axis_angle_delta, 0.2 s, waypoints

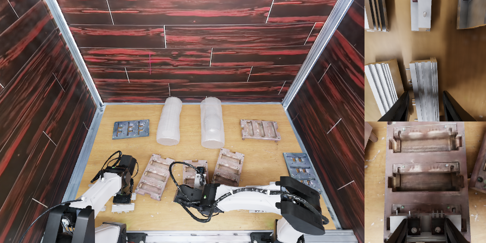R 172 -2 58, 50 5 -86, -1 -100 -7, 44. L 171 312 23, 4 17 -99, 100 -1 4, 41. Camera -111 57 890, 63 0 -78, 0 -100 -1

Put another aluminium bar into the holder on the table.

right position: 0.0 -0.1 -0.3; rotation: -0.82 0.36 0.45 1.2; gripper: 6.2
left position: 0.1 0.0 0.0; rotation: -0.42 0.82 -0.40 0.2
